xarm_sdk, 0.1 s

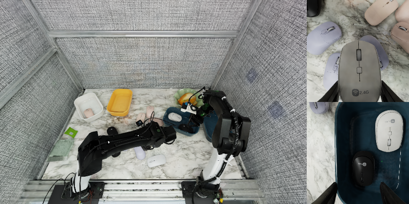R 346 -289 107, -4 44 -90, 89 -40 -23, 66. L 233 -17 102, 41 26 -88, 60 -80 5, 60. Camera -59 -53 797, 64 0 -77, 0 -100 0
right.set_servo_cartesian([346.1, -289.4, 107.1, -165.6, -21.9, 60.1])
right.set_gripper_position(604)
left.set_servo_cartesian([233.2, -17.4, 101.9, 177.0, -28.6, 38.5])
left.set_gripper_position(552)

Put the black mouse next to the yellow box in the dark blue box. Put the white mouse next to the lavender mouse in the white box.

right.set_servo_cartesian([327.2, -289.3, 131.8, -164.0, -20.5, 59.5])
right.set_gripper_position(593)
left.set_servo_cartesian([279.2, 60.3, 127.2, 179.5, -29.8, 35.7])
left.set_gripper_position(321)
